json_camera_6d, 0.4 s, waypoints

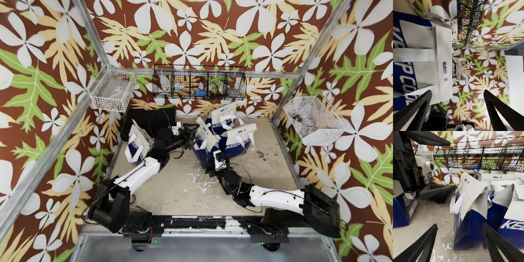R 77 129 767, -37 -66 66, 93 -30 23, 81. L 2 8 762, 83 -39 40, 4 -67 -74, 94. Camera 889, 2 -63 -78
{"right": {"position": [0.077, 0.129, 0.767], "rotation": [-0.042, -0.695, -0.718, 0.927, -0.296, 0.231], "gripper": 0.081}, "left": {"position": [0.002, 0.008, 0.762], "rotation": [-0.555, -0.629, 0.545, 0.036, -0.672, -0.739], "gripper": 0.094}}

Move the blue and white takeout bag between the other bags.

{"right": {"position": [0.105, 0.099, 0.768], "rotation": [0.004, -0.636, -0.772, 0.907, -0.322, 0.270], "gripper": 0.081}, "left": {"position": [0.004, 0.022, 0.774], "rotation": [-0.569, -0.636, 0.522, 0.036, -0.653, -0.756], "gripper": 0.094}}
